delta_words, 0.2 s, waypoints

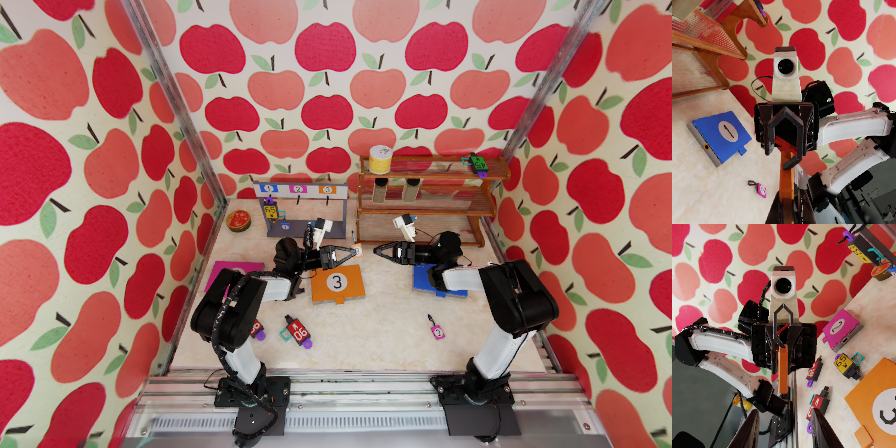R 125 664 450, -100 -6 2, -4 81 59, 35. L 44 662 444, 99 -7 15, 3 -81 -59, 7. Camera 889, 0 77 64, 100 0 0

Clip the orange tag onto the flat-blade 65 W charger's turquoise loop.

R left 16 up 3 tipaway 0 close 1 L right 0 close 7
